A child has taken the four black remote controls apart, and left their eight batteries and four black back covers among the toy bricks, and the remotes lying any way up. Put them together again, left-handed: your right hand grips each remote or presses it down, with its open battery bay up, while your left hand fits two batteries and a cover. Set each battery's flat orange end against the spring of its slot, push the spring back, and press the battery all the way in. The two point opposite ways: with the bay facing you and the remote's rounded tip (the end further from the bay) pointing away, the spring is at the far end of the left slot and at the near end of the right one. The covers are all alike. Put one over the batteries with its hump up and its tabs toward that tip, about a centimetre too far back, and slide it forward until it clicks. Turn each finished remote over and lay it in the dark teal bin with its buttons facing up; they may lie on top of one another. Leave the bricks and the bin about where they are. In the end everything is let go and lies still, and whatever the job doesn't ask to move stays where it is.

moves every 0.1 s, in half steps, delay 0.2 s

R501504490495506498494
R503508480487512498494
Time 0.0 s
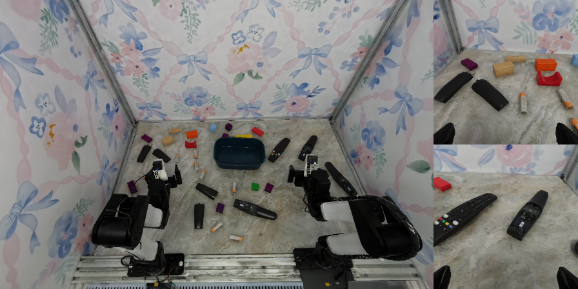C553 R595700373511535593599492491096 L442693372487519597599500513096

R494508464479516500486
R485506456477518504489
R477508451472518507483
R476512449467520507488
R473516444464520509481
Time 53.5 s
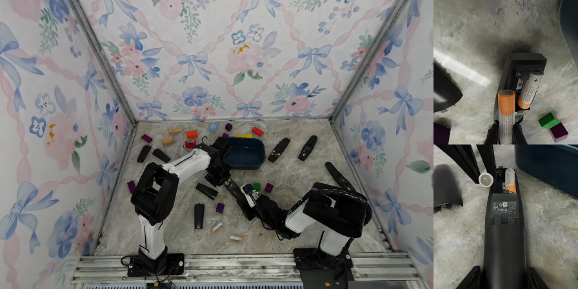C553 R526717344446549568578499562040 L508707360531595503568476569013

L514502508506498494490
L513504511507498496490
L513510511506498499490
L510510510
L512506509
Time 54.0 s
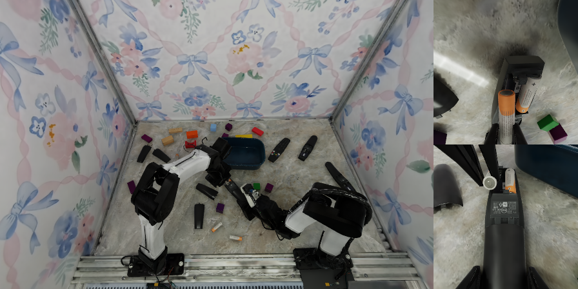C553 R526717344446549568578499562040 L508708360532595504568474569013

L512506509
L512506509
L512506509
L512506509
L511506508
L508506507
hold
L496494497
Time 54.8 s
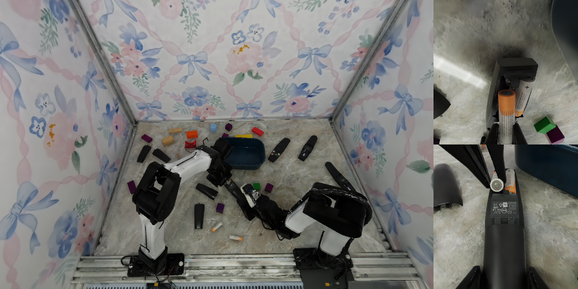C553 R526717344446549568578499562040 L510709362533594506567473569013

L496494497
L496494497
L496494497
L496494497
L496494497
L496494497
L497494499
L500494500
L490504503506500503490
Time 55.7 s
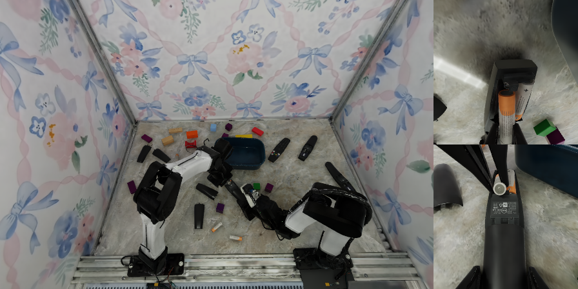C553 R526717344446549568578499562040 L510710362533594506567472569013

L480512509512502509490
L474512519517500514490
L467514527517498518490
L471512525513498516490
L467512527517496518490
L467510527519496522490
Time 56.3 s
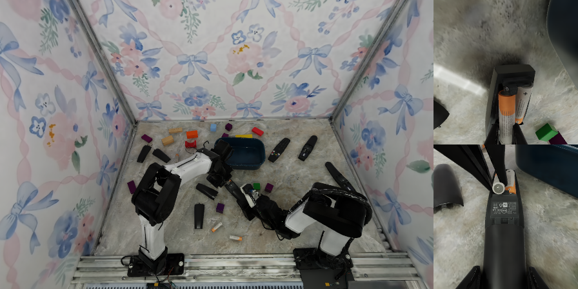C553 R526717344446549568578499563040 L509710363530595512568470567013

L467510527519494522490
L467512527524494526490
L466512526527492528490
L469512522524492526490
L475510521518494520490
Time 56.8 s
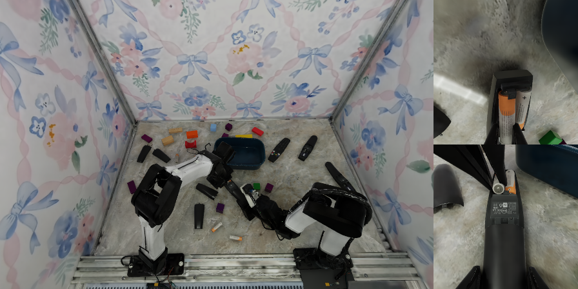C553 R526717344446549568578499563040 L508711363523595520571469563013

L480510518512494514490
L483510511509494511490
L484510509508494510490
L484510509507494508490
L484510509504494507490
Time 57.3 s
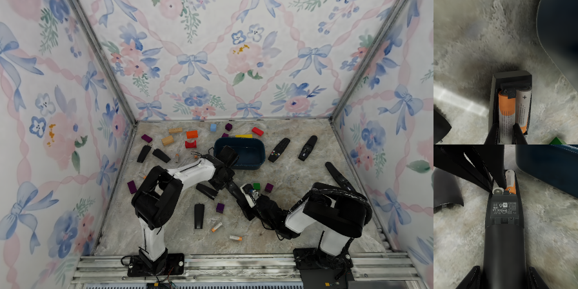C553 R526717344446549568578499563040 L508712363519595525573469561013

L485508510503496505490
L485508510501496506490
L484508509501496506490
L484508509501496506490
L484508509501496506490
L484508509501496506490
L487508510501496506490
L487508510501496506490
L487506510503496505490
L489506509503496505490
L489506509
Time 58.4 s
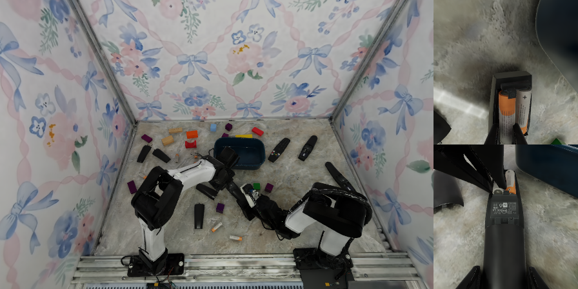C553 R526717344446549568578499563040 L508712363518595527573469561013

L490506508
L490506508
L491506505
L491506505
L491506505
L491506505
L491504505
L493504504
L493504504
L493504504
L493504504
L493504504
L497500499498498501514
L500496496497500499509
L498484492497500499509
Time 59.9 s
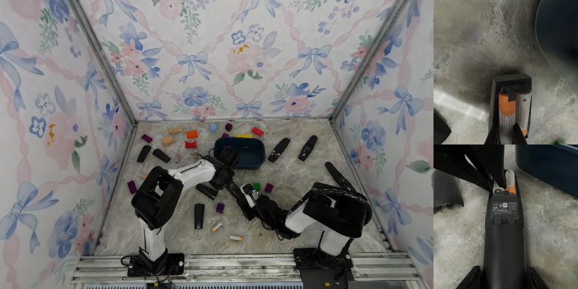C553 R526717344446549568578499563040 L508712363517595528573469561013

L512470473492506493500
L527466462483512494500
L531466462476514495500
L535466464470514496500
L541476466468516495500
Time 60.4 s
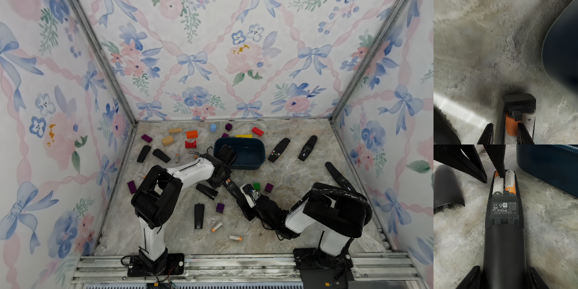C553 R526717344445549568578500563040 L502710366508596528572475565023

L544480464465516494500
L544480460464518493500
L547476458464518493500
L550474458465518490500
L546480459473516488485
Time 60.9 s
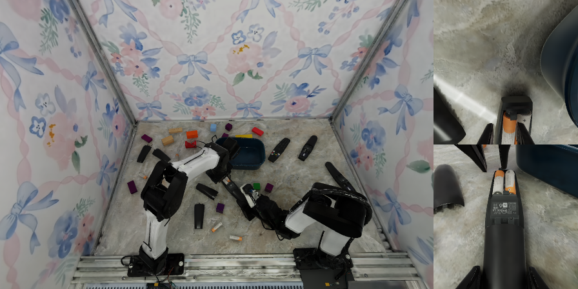C553 R526717344445549568578499563040 L502709368500598518574487567023

L541488459478514485485
L540488457481512483493
L545488461485512481500
L549486464487512480500
L550484466486512478500
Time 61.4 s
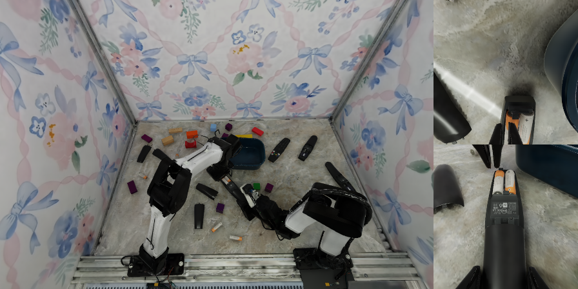C553 R526717344446549568578499563040 L502709368496599511575496566006

L551484465486512478500
L552484466487510477500
L550486470488510479500
L543486474489508481500
L537488480491506484500
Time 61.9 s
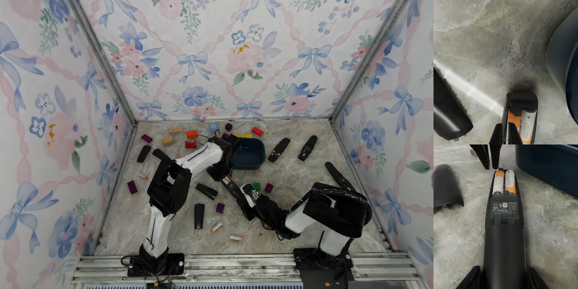C553 R526717344446549568578499563040 L503708367497600509576496565006

L525490484493504488500
L515494490495500491500
L506496494497500495500
L502496499
L500496500
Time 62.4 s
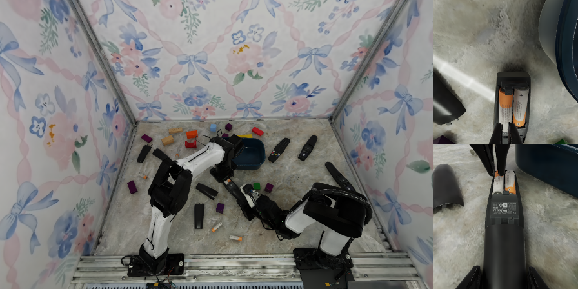C553 R526717344446549568578499563040 L507708364504600505577494563006

L498496501
L497496502
L497496502
L498496501
L498496501
L497496502
L498496501
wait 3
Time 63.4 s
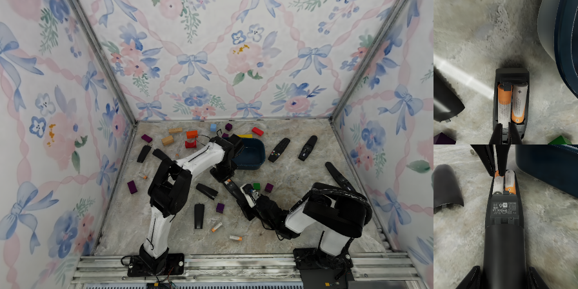C553 R526717344446549568578499563040 L508707364506600505577493563006

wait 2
L497512502
L495522503
L497522504
L499522503500500500500
L502522503500500500500
L499528503498500501500
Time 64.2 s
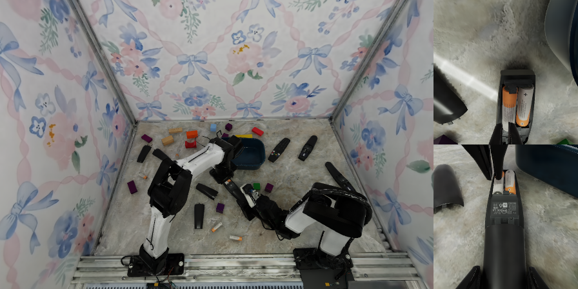C553 R526717344446549568578499563040 L507708363505600504577494563006

L498530501497500502500
L498532501
L497536499495500503500
L497536499495500503500
L498532501
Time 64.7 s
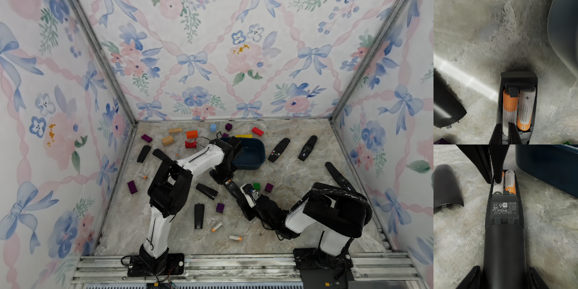C553 R526717344446549568578499563040 L507710363504600504577494563006

L498532501495500503500
L498532501495500503500
L498532501495500503500
L498528501
L497522499
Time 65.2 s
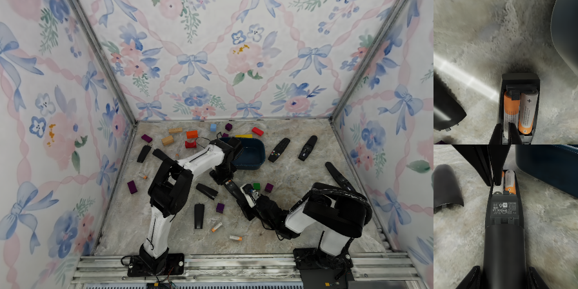C553 R526717344446549568578499563040 L507711363504600504577494563006

L497522499
L497520499
L497520499
L497520499
L497520499
L497520499
L497520499
L497520499
L497520499
L498506497
L501492493493500499500
L493476492489506488510
L487460489485512477510
L473454488482518464518
L464450488486524458513
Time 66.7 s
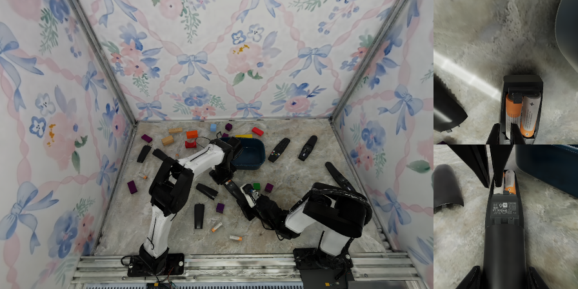C553 R526717344446549568578499563040 L506711363507600498578495562016

R497492495497496499490 L456448483488528454520
R496486489496492500490 L463444484490530449514
R498470480494478501490 L472440483492532445520
R499456473495466503490 L473438481491534443514
R514442472498458505490 L474438473490534441511
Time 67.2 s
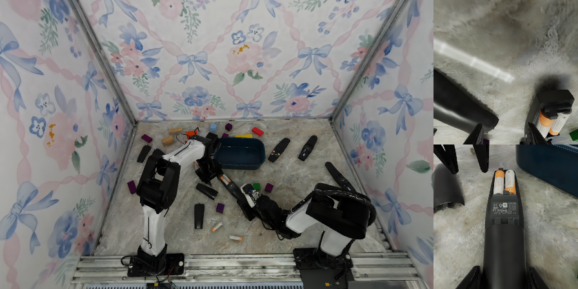C553 R526716343445551566576500564040 L494711362528595484582485555048

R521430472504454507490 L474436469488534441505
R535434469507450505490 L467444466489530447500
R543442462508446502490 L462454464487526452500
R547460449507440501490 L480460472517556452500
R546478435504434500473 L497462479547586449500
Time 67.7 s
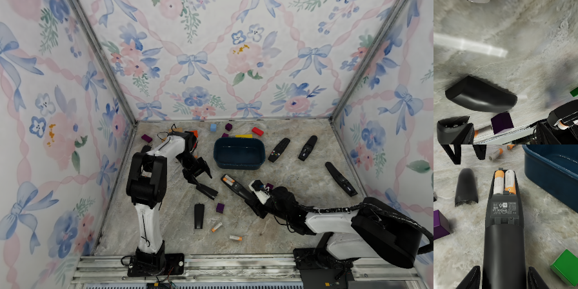C553 R534706341433550555564502576033 L485707361548583473583467546059

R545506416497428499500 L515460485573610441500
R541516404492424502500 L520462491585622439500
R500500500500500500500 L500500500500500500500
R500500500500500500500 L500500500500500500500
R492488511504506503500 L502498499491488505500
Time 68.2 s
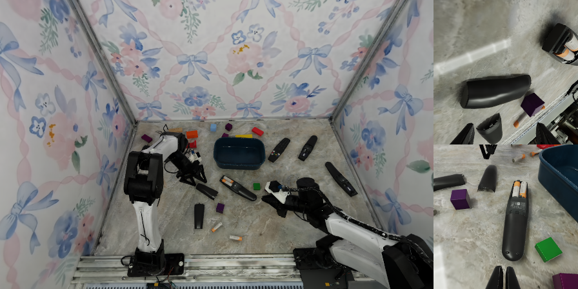C553 R547702336421549537543500590000 L481706358553578468581442493059

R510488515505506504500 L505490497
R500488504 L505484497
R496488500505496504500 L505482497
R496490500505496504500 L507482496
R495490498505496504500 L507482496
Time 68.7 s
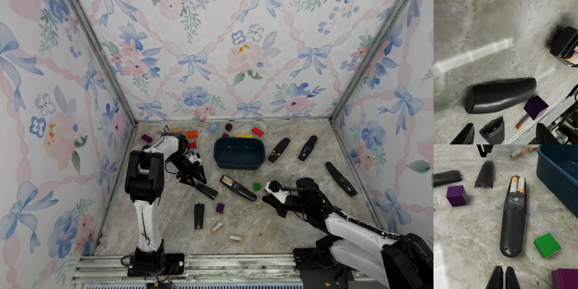C553 R547702337423550539545500589000 L481708358552579467583444498059

R490480519507510501523 L509468495502498495500
R488470541511524499523 L512454493498494492500
R474478551512530500540 L513444490498492492500
R462482560509532504527 L516438491498492492500
R471484555508528507515 L515444494499492494500
R478486547508522510500 L512454498525528479500
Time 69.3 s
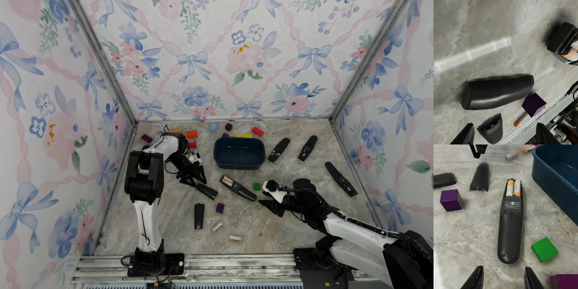C553 R544702339426551544550497587040 L481707358553578466582443498059

R477484538511516512500 L512462500550562466500
R479488528509510511500 L510466501548560467500
R481496515505504509500 L511466503562576459500
R485496510503502510500 L509468504567586456500
R487500505501500506500 L511470503561574462500
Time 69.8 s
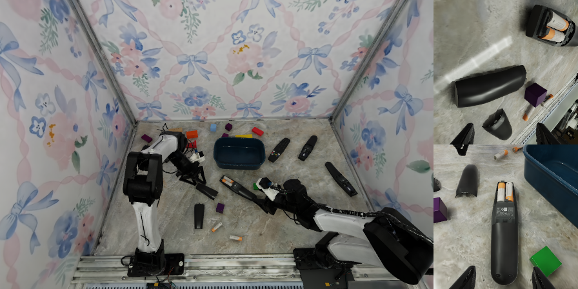C553 R540705343429550550556497583048 L481704357554577466573437472059

R492502502 L511470503568586458500
R494498501 L511472503576598451500
R494496501 L511472503588614444500
R496498500 L511470503593622441500
R496500500 L513472502597624439500
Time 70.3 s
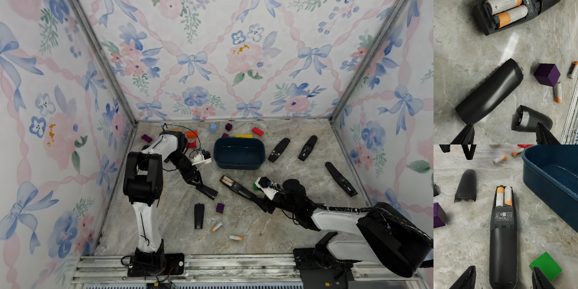C553 R539705344428548551557498582048 L481703357554577466529445422059

R495500498 L513470502597626439500
L514476501572592453500
L518482499547558469500
L520486498526528481500
L518486499516514487500
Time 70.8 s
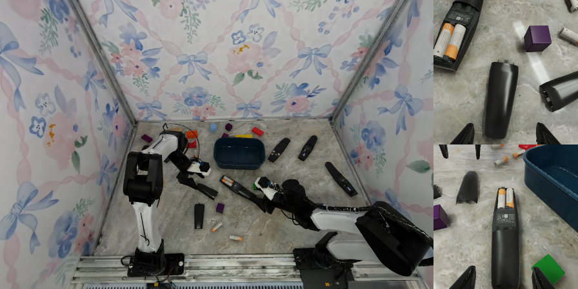C553 R538705344427547550556499583048 L481703356554577466455493411059

L515488498510506490500
L513488499508504493500
L512486498505502493500
L513482499505500493500
L511482499503500494500
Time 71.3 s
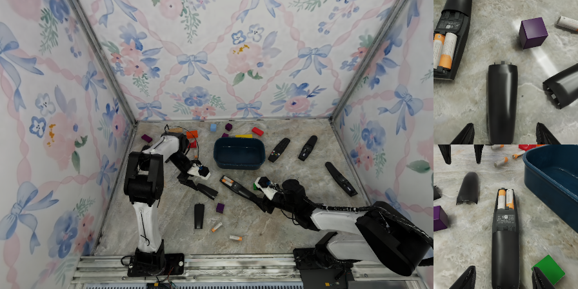C553 R538705344427547550556499583048 L482705356554577467449499414059

L511480499503500494500
L512480500503500494500
L512480500503498494500
L511480499503498494500
L509482500
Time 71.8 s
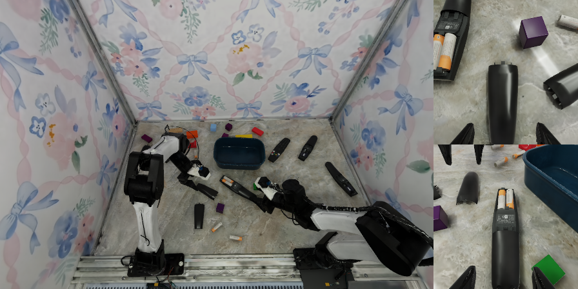C553 R538705344427547550556499583048 L482705356554577467448500414059

L506490499
L503498498
hold
hold
hold
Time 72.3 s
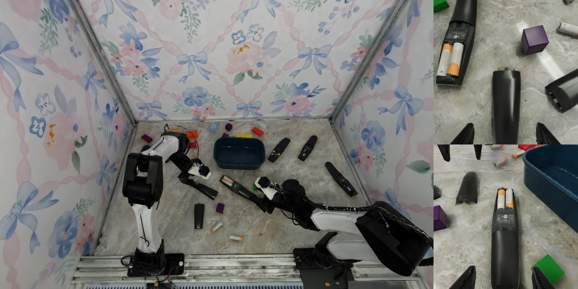C553 R538705344428547551557499582048 L484703356557576469449503414059

hold
R499512503
R496522505499502498500
R491530505
R488526507502502499500
R486516512
R485508518506502506500
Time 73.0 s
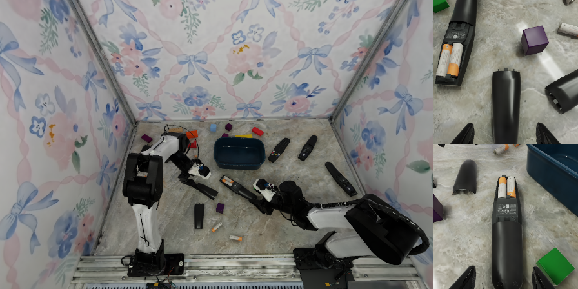C553 R538711343429551549557499582048 L484703356557576469449503414059

R484502520507502508500
R483498519507502508500
R485492518508502507500
R482490517508500507500
R484492516507500508500
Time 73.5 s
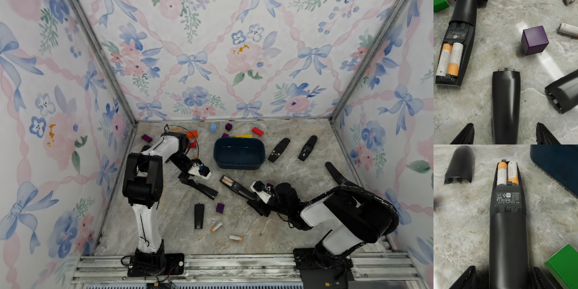C553 R536717344430553548557500582048 L484703356557576469449502414059

R483496514504500507500
R483496514504500507500
R486496512
R491496509
R494496506
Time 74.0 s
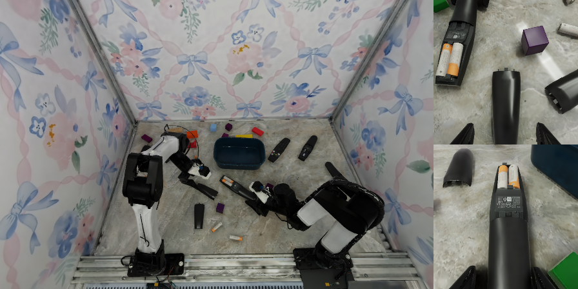C553 R534717345429550550557499582048 L484703356557576469449502414059

R494496506
R494496506
R494496506
R494496506
R496496505
R497498502
hold
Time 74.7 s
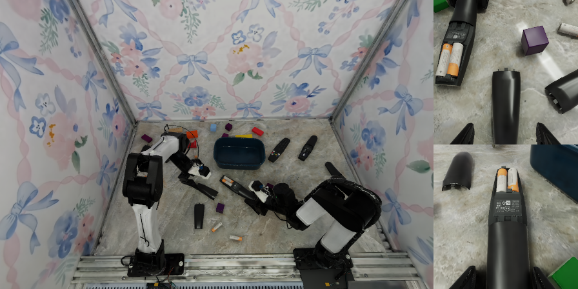C553 R534717346429549550557499582048 L484703356557576469449502414059

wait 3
L501522502497500504500
L501538502496500505500
L502550503494500506500
L504556500494500506500
L504550500
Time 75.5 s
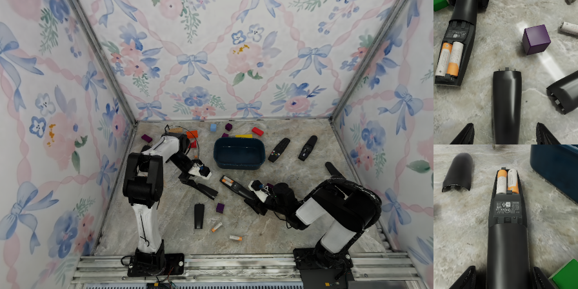C553 R533717346429549550557500582048 L484704356557576468449502414059

L505540497
L503528501
L503528501
L502528499
L501532497
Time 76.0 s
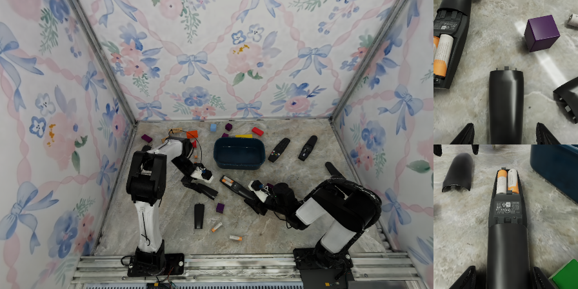C553 R533717346428549550557500582048 L485710355556576467449500414059

L502534495
L501532497
L501524497
L500518500
L497516499
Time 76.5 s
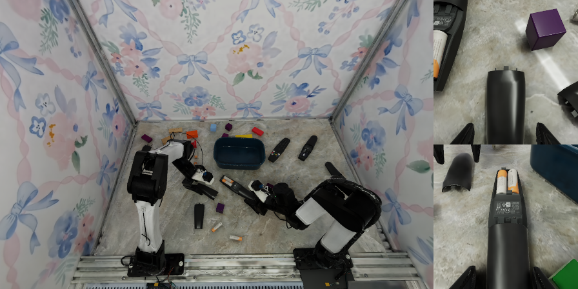C553 R533717346428549550557500582048 L486714354556576467449500414059

L497514499
L497514499
L496512497
L497508499
hold
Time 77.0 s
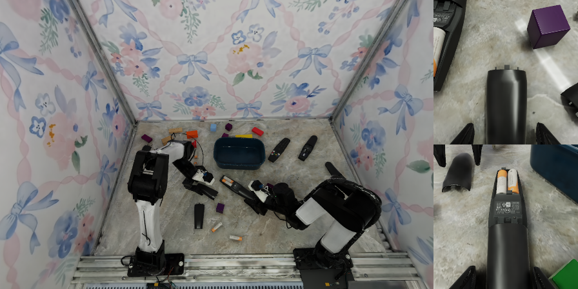C553 R533717346428549550557500582048 L486715354555576467449500414059

hold
hold
R500500500500500500460 L500500500500500500460
R500500500500500500460 L500500500499500498460
R502494499499498498461 L502484499497500499460
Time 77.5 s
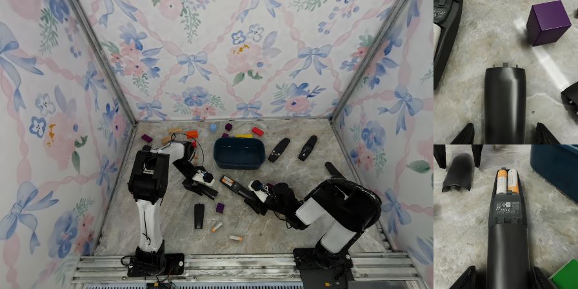C553 R533717346428549550557500582039 L486716354555577467449499414041

R503488496497498499461 L504468495497500499463
R500476488496494500461 L510440492497494499463
R501464481496490500490 L516414491499490498463
R497460483497488504490 L517402493502488499490
R500452484499480507490 L521386493503486498490
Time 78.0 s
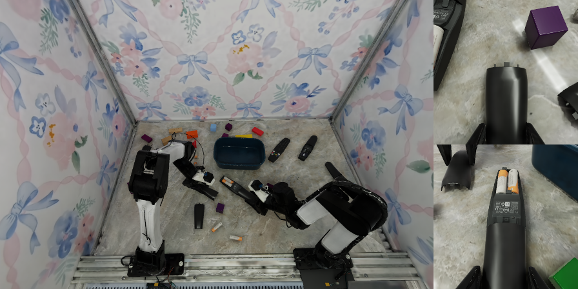C553 R534716345429551548556501583040 L486714354554577465450496414037

R503450480499474507490 L525384491503482498490
R506444478502468508490 L528384484501480497490
R498452480505474509490 L522410486501484497490
R505456476505472509490 L524408486501484497490
R515460473504472507490 L528406484499482498490
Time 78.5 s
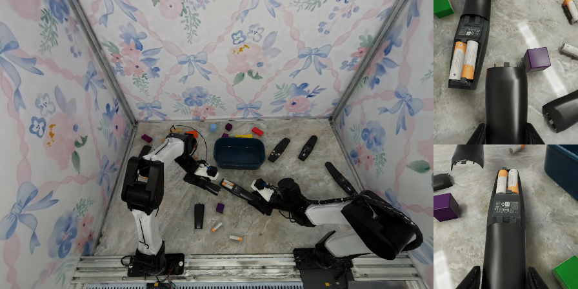C553 R535708341422550537546506589040 L490697352555579472457498410037

R525450475507470508490 L535392481501480497490
R529446475509468509490 L542384477503478498490
R530452467509466509490 L545386475505476497490
R531464462507466508490 L545396475504476500490
R532474459506468506490 L552412471505474502490
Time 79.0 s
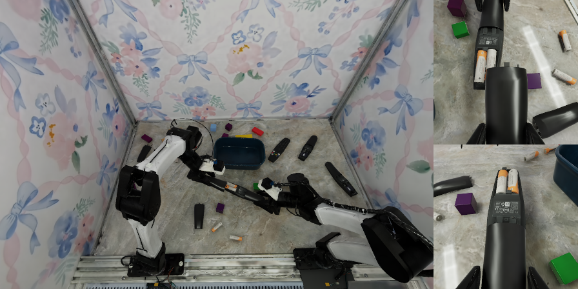C553 R541703338417548527535507594040 L497682349556580478466498406037

R533476461506468506490 L560422471506472503490
R531476465508470507490 L559432474509472504490
R529480466508472507490 L565450482514470501490
R526482465508472507490 L571466488517468497490
R526484465508474507490 L575478486517468497490
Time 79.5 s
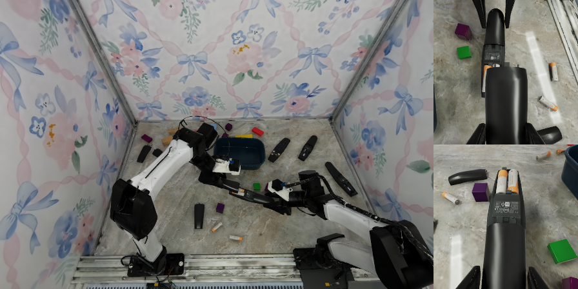C553 R548701335415549518524506597040 L508673341554582482475495403037

R525488468506474506490 L574498489515470494490
R524496466504476507490 L572510494514470492490
R525498463502476508490 L570520498515470490490
R514492467502480508490 L553500509516474487490
R516494466503482510490 L551500513516478484490
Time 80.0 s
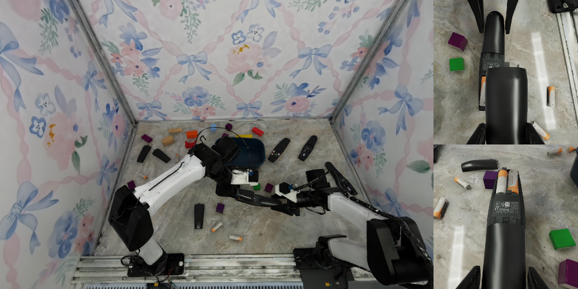C553 R556703332414551510513503599040 L522679331550586490489496401037

R520500466503482510490 L552506512517480481490
R530508463501482511490 L557524503515482482490
R518500467501486511490 L550510504514488483490
R512502468503488510490 L551510509513490482490
R510506472503490510490 L549518514513490482490
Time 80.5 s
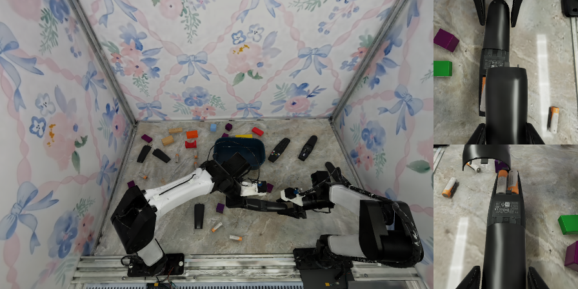C553 R562707329415552504506501600040 L528688327550586495497496400037

R511514471499492510490 L542532509510492485490
R508514473496496509490 L539534508508494486490
R502510474496498509490 L537520514508496486490
R495504475494498510490 L533504518510496485490
R495506475491500509490 L529498516507498484490
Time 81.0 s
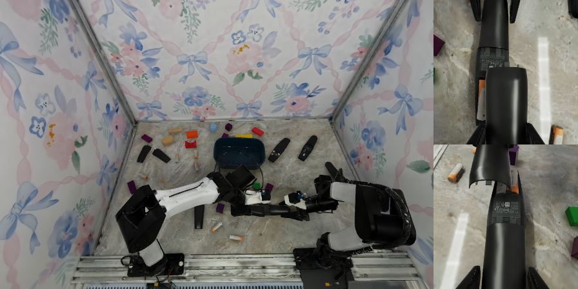C553 R565711328414551502500496600040 L532699325551586497500496400037

R495506478491502509490 L525496509506500485490
R496502480491502509490 L524494510506500485490
R496504480491502509490 L521488509507500487490
R494506481491502509490 L521484509507502487490
R494502481491504509490 L521480509507502487490
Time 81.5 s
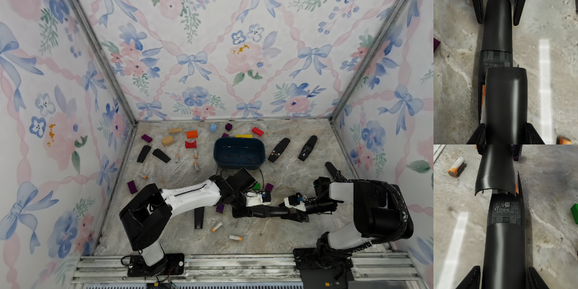C553 R565714327414551501499495600040 L533702325553585497501497400037

R493502479490504508490 L521480509507502487490
R494504481490502506490 L519480510505502488490
R492508482488502507490 L517484506505502488490
R493508479485502506490 L512486505502502492490
R492502477485504506490 L508490502502500495490
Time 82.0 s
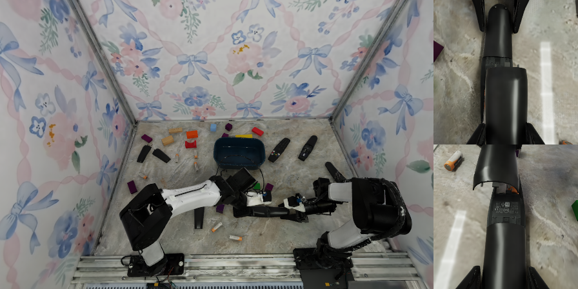C553 R565716328414551502499493600040 L535701326555584499501498400037

R495500478487502505490 L503492501
R496500477489502504490 L501494502
R496500477489502504490 L500494500
R496500477489500504490 L500494500
R496498477488500502490 L498496501
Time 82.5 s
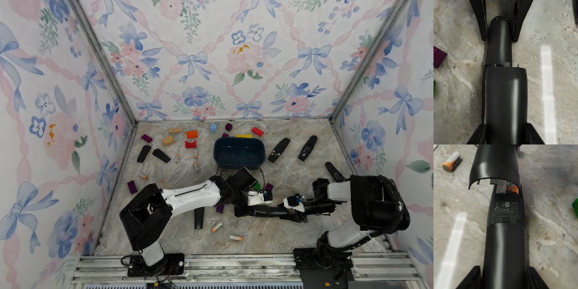C553 R565716328413550503500494600040 L536700326557582499500499400037

R496498481489500501490 L498496501
R497498483492500502490 L500496500
R499498489 L500496500
R500496496 L498496501
L500496500
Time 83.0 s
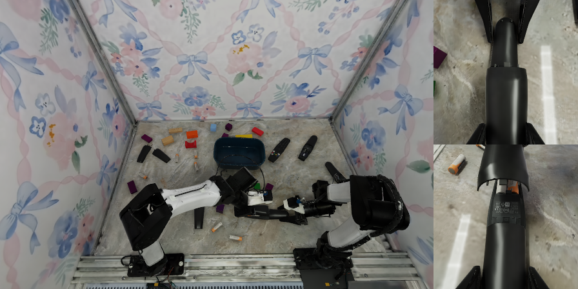C553 R564717325413549500500499600040 L536700326557582499500499400037

R499496503
R498496505
R498496505
R501498506
R501498506
R500498504
R498498505
